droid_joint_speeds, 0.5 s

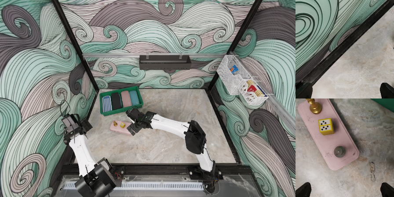R joints 60 121 104 -44 7 11, 272 142 125, 33 35 -87, 74 -67 1, 93. L joints 40 56 47 -39 -4 -4, 211 496 186, 46 48 -75, 71 -70 -1, 93. Camera -128 50 895, 65 1 -76, 1 -100 -1

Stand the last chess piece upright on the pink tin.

[0.00, -0.06, -0.04, -0.03, 0.00, 0.00, 0.00, 0.00, 0.00, 0.00, 0.00, 0.00, 0.00, 0.00]
